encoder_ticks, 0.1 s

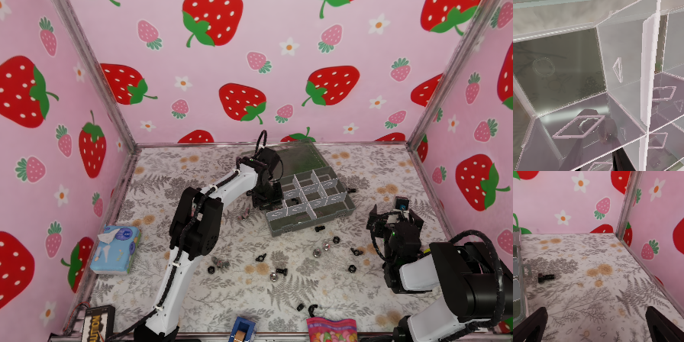R joints 1 91 12 66 17 -3, 359 -353 115, 93 -29 -22, -27 -96 12, 96. L joints -31 140 117 -53 16 -38, 430 -4 38, 6 -36 -93, 8 -93 37, 29. Camera -124 46 900, 64 1 -77, 0 -100 -2
2055,3088,2184,2802,2240,2009,96,1696,3638,3375,1448,2228,1617,29

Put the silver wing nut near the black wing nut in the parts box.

2055,3088,2184,2802,2240,2009,96,1707,3602,3387,1409,2229,1627,28
